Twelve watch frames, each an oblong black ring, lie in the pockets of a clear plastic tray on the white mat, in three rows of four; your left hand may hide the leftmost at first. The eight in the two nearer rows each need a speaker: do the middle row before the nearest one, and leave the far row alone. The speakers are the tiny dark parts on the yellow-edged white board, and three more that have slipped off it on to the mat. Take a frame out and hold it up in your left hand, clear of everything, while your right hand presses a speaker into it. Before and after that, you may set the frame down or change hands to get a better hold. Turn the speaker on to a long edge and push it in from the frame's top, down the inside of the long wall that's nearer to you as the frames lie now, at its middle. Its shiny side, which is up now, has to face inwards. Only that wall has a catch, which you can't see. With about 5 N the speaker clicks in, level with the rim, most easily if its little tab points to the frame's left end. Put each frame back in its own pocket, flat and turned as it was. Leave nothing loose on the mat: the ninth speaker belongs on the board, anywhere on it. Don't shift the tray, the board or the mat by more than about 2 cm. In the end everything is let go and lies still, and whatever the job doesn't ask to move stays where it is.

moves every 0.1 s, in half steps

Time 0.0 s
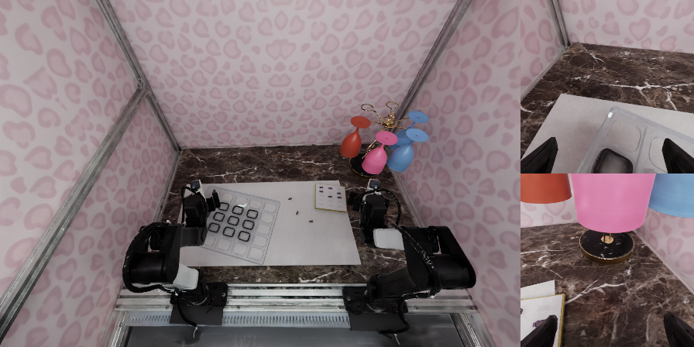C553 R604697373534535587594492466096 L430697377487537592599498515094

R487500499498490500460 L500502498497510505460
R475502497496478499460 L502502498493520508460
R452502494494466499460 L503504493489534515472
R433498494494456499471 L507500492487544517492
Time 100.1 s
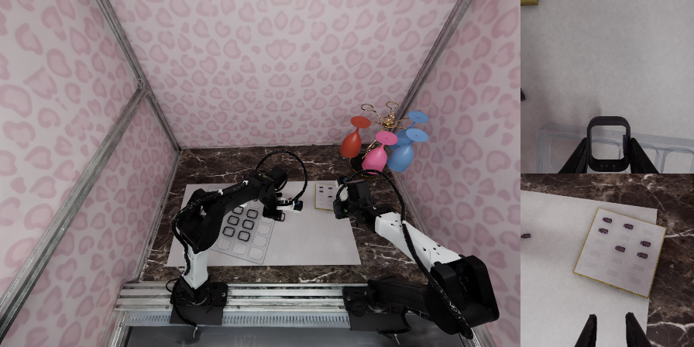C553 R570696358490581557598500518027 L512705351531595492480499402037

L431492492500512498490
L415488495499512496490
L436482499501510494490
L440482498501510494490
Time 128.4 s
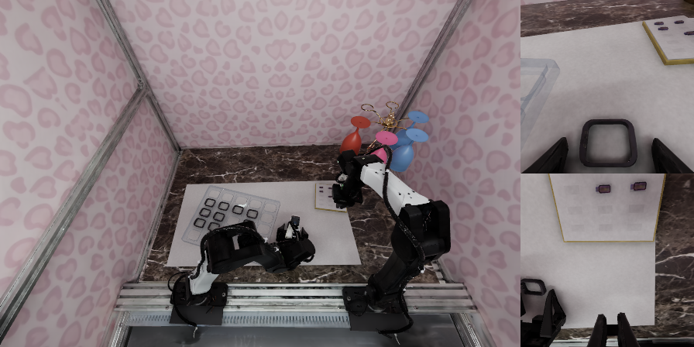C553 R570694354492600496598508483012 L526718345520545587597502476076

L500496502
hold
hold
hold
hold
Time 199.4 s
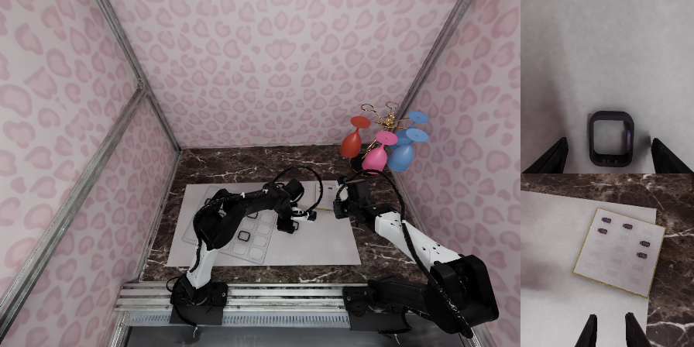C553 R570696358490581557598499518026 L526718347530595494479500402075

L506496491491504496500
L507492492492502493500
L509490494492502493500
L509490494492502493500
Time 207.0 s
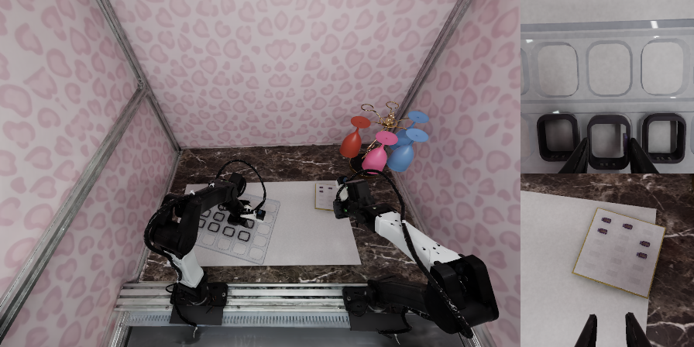C553 R570696358490581557598499518027 L479714348533594488469499405037

L497514496495498503500
L497514496495498503500
L495514497495498503500
L495514497495500503500
L498510498
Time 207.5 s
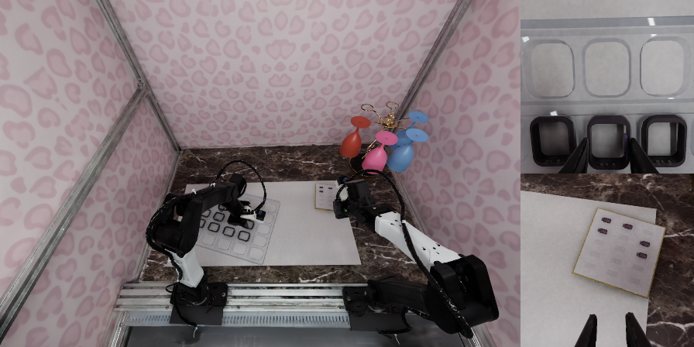C553 R570696358490581557598499518027 L479715347532594486469497405037

L498504500
hold
hold
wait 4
L498498502500500500514
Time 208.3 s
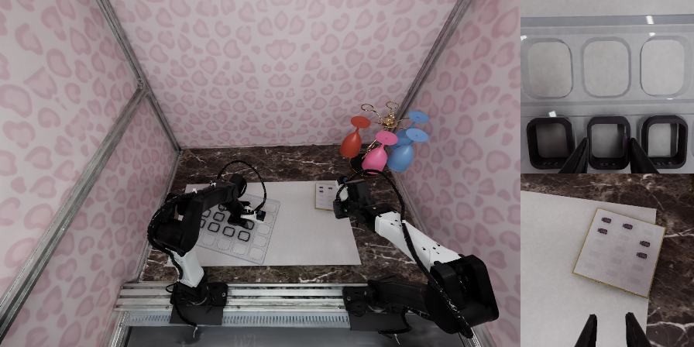C553 R570696358490581557598499518027 L479716348532594486469496405039

L498498500500500500511
L498500498500500500506
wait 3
R503502505506504501500 L500486502502500500500
R507506513510506500500 L503472504506500499500
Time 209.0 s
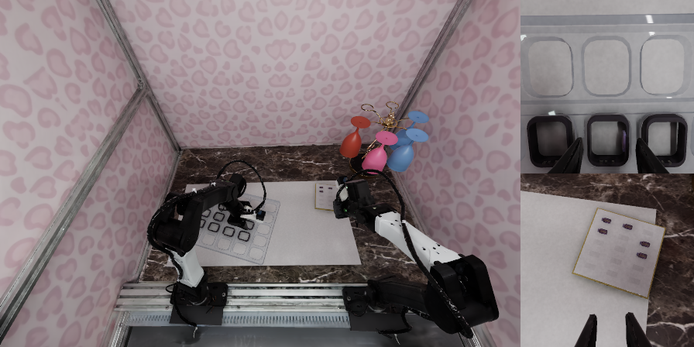C553 R570696358490581558598499518027 L479715347532594485469496405048

R514512526516512501500 L495454503507500505500
R519520533518516500500 L489438506510500508500
R522524536520516500500 L461444508513500512500
R525524540520518500500 L434460506512500516500
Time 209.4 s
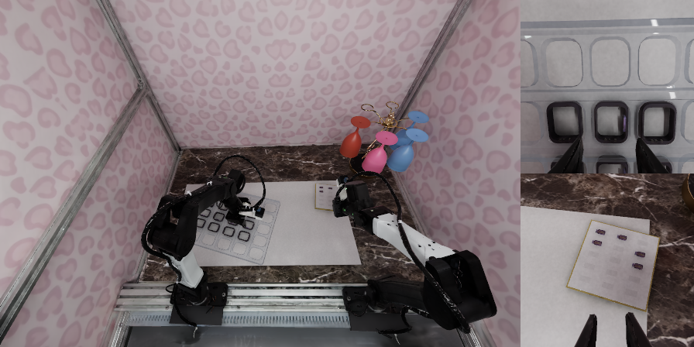C553 R571698362493576564599498513027 L476709349529595489469499405048

R527520539520516500500 L414478500508500519500
R525516542521516502500 L406488499506500519500
R525516542521516502500 L405494495506504521500
R524516538519516502500 L409496493506504519500
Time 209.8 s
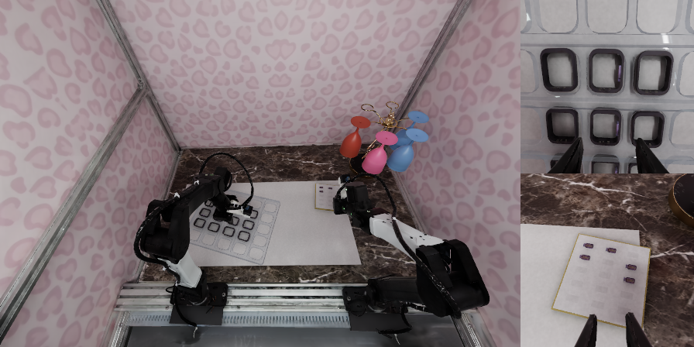C553 R574701368497571571600498507027 L462707351522597493472499404048

R524516538518516500500 L408498491506506519500
R524516538520516500500 L407498493508506519500
R526518535520516500500 L409498493508506519500
R525520533521516502500 L409498495508508521500
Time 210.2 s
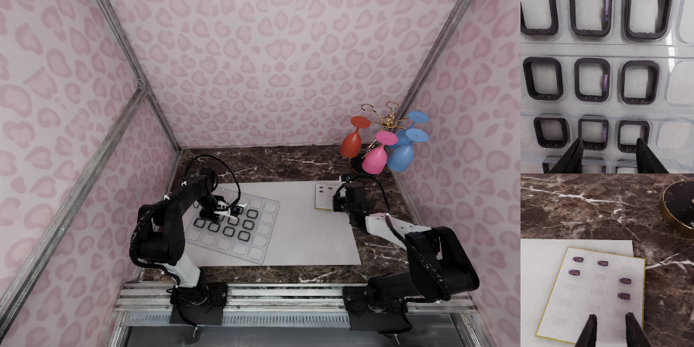C553 R576704374501565576600497502027 L448707351514599496473500404048

R527518533521516502500 L409496495508508521500
R525516533521516502500 L411496496506508521500
R522518528523518501500 L414500498506506519500
R521520522523516501500 L424502500508508517500
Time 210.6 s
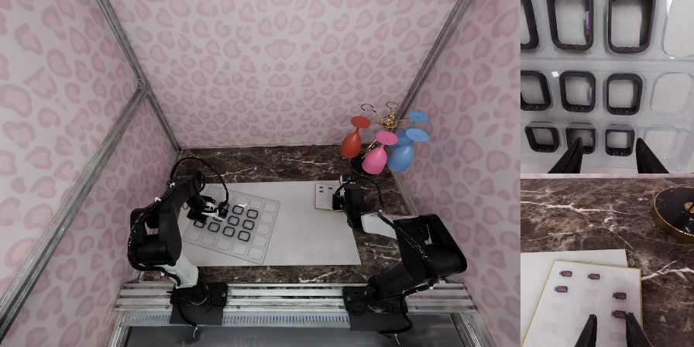C553 R579707378505559580600497496027 L434707351506600498473500404048

R520520516521516502500 L434502499507508515500
R515510513516512501500 L455502501507508513500
R512506510517512503500 L468508503506506509500
R511506504516512501500 L476514503506504507500
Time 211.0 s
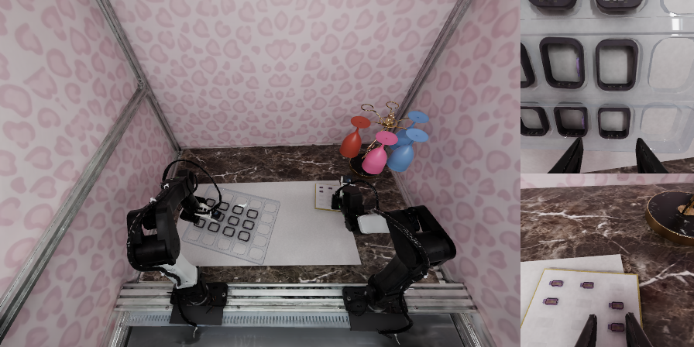C553 R580709381509554584600498491027 L427708351502600499471500404048

R509516496513512501500 L478518501505504505500
R509518494510510500500 L480518500503502504500
R507512494509508502500 L484516501
R503508495507506503500 L490520502
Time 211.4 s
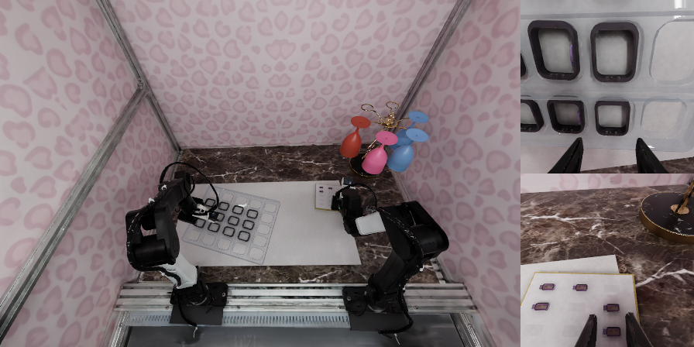C553 R582711382512551585599498487027 L425709352501600501471501404048

R503510493504504501500 L494524499
R502514491 L497528496
R502520489 L497526496
R503518487 L498520498
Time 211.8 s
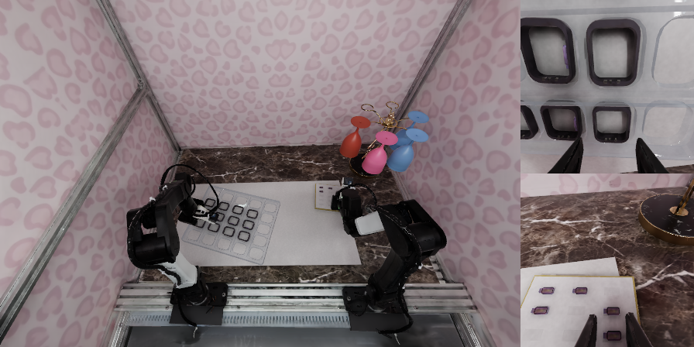C553 R582711382512549586599499487027 L425712351501600501471501404048

R501514487 L496514499
R501512487 L496510499
R501512487 L497510496
R501512487 L497510496
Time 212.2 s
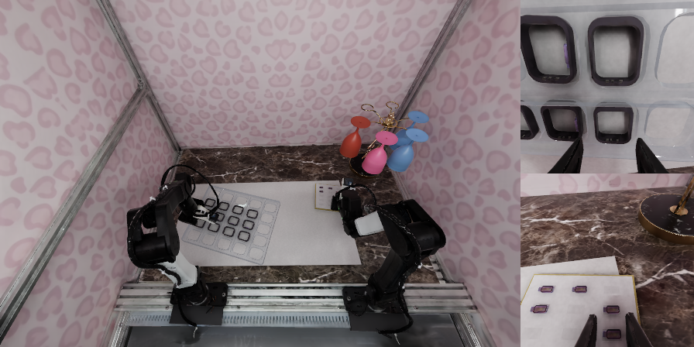C553 R582712382512549586599499487027 L424712352501600501470502404048

R502512489 L497510496
R503506493 L497508496
L498506498
hold
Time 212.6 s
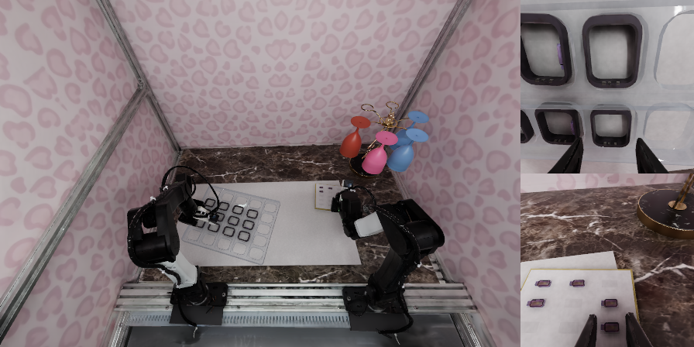C553 R582713380513549586599499486027 L424713351501600501470501405048

hold
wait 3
R500508500 L502504498
R500512500 L502508500498502500500
R500514500 L504510499
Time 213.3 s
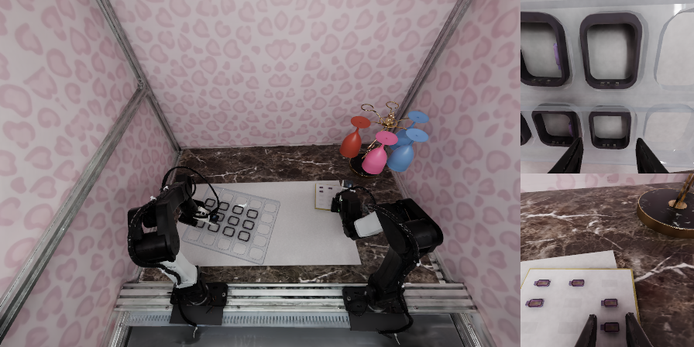C553 R582714380513550586599499486027 L424714351500600500470500405048

R502514500 L504512499496502499500
R500510502 L504512497
R500510502 L504514497494500499500
R500506502 L504508499
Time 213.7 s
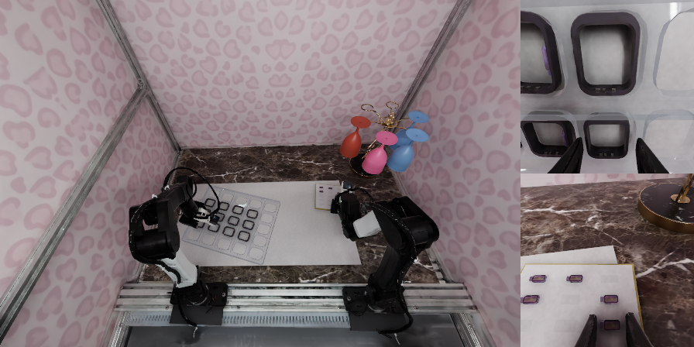C553 R582716380513550586599499486027 L424716351501600498470498405048

L504504501
hold
hold
hold
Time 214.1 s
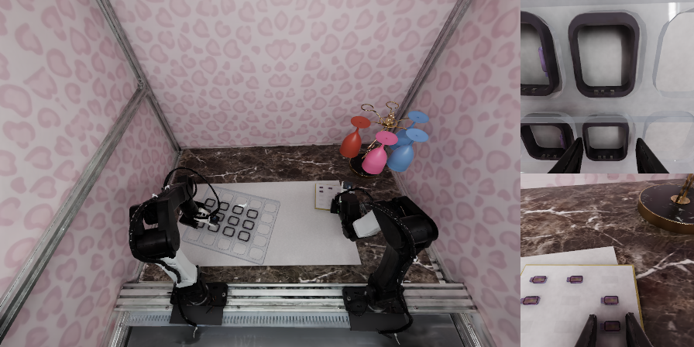C553 R582716380513549586599499486027 L424717350501600497470497405048

hold
R502502500500502500485 L500500502500500500460
R502502500500502500485 L500500502500500500460
R502502500500502500489 L500500498498500500464
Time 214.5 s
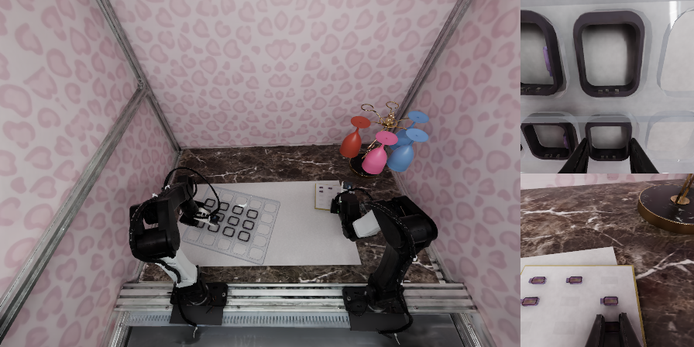C553 R582716381513549586599499486015 L424717351501600498470498405037

L502500498500500500464
L502500498500500500464
hold
R500484500498500500485 L500494498
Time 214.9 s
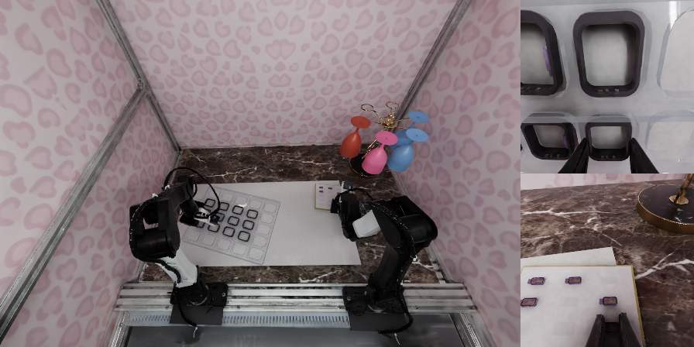C553 R582716381514549586599499485013 L424717351501600497470498405037

R500466500498500500485 L500488500502500500490
R500452500498500500488 L498478502504500501490
R498438502500500500488 L499468504506500501490
R497440505490498502488 L499450504506500501490
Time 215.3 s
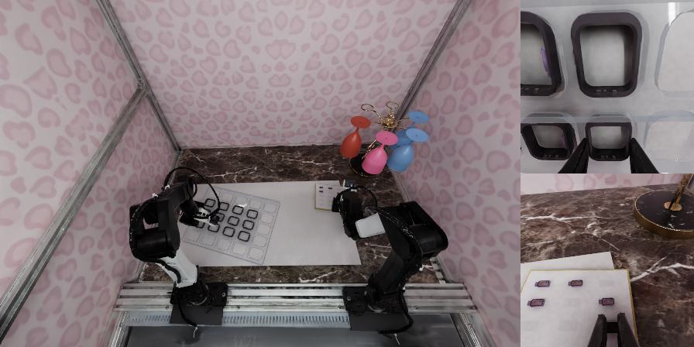C553 R583711380514550586599499485012 L424716350501600496470497405037

R497448505480498504490 L499434506508500500490
R494448501467498509490 L524422509511500502490
R492452491455496511490 L552420503508498500490
R488468474450496513490 L579440496
